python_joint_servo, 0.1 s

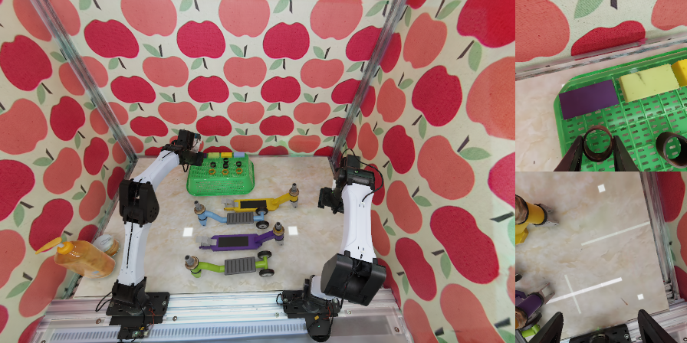R joints -17 79 86 -82 0 -1, 257 -379 222, 23 -7 -97, -28 -96 0, 65. L joints -12 137 126 -41 0 0, 595 173 117, 60 -13 -79, -21 -98 0, 27. Camera -142 -90 879, 66 -3 -75, -2 -100 2
right.servo_j([-0.291, 1.387, 1.495, -1.431, -0.003, -0.019])
right.gripper.move(0.065)
left.servo_j([-0.218, 2.383, 2.192, -0.724, -0.002, -0.005])
left.gripper.move(0.027)

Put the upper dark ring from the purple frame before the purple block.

right.gripper.move(0.066)
left.servo_j([-0.221, 2.381, 2.175, -0.711, -0.003, -0.004])
left.gripper.move(0.016)
